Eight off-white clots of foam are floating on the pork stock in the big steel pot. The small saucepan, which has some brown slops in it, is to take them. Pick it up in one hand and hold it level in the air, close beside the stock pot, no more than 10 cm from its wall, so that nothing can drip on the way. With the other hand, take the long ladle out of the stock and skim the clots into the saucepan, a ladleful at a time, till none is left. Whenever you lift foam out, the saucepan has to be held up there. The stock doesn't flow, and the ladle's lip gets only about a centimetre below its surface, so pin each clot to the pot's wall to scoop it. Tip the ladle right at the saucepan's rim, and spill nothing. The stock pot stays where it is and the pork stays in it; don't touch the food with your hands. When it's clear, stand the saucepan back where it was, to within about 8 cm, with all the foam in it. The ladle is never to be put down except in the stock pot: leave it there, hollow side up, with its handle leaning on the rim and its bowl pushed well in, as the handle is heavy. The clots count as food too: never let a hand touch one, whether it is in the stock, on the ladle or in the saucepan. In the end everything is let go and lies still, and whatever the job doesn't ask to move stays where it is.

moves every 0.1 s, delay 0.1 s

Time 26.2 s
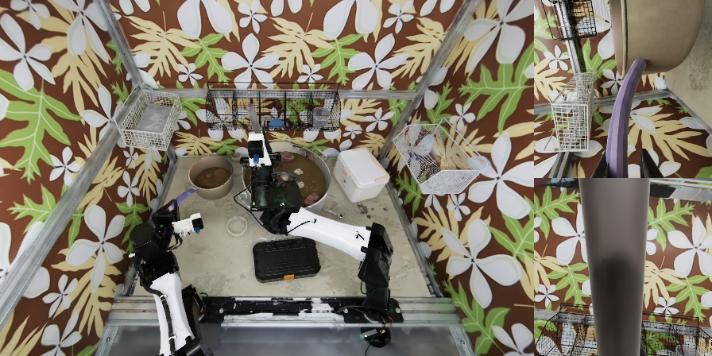C552 R493588363498452588599489497012 L418657352500513599491599487024

R467517498498498491490
R457514495498498490490
R454510494498497492490
R456508493499496492490
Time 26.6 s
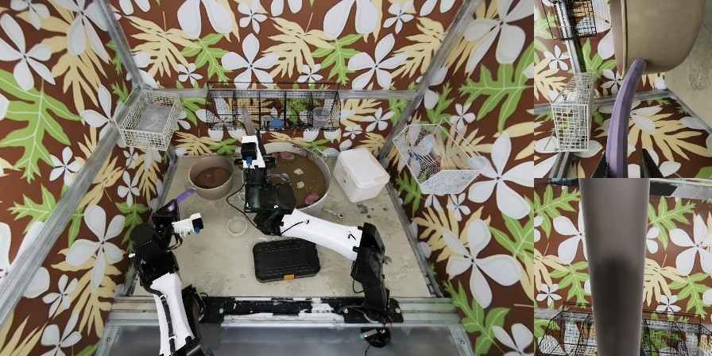C552 R488589363498453588599490496012 L418657352500513599491599487024

R465507493500495495490
R474506493500494500490
R478508492501492502490
R479510491501491503490
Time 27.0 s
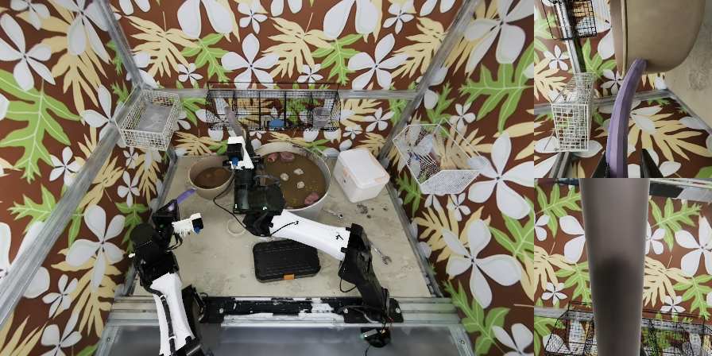C552 R482589362499453588599488495012 L418657352500513599491599487024

R480510491501491502490
R480511495501493499490
R481511496501493499490
R481511495501493499490
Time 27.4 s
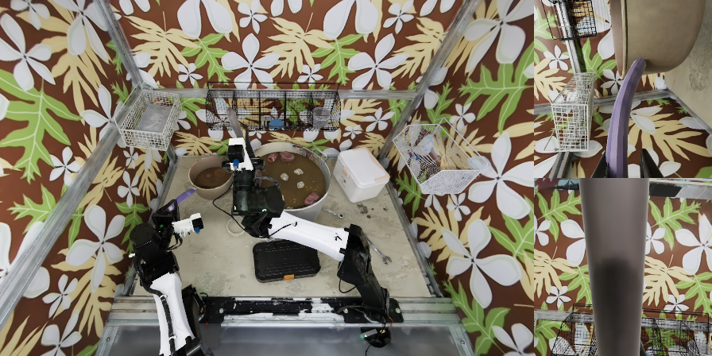C552 R482589361499453588600492497012 L418657352500513599491599487024

R481511495501493499490
R481511496501493498490
R481510496501493499490
R482510496500493499490
R484509496500494499490
R487509497500495500490
R489508498499496501490
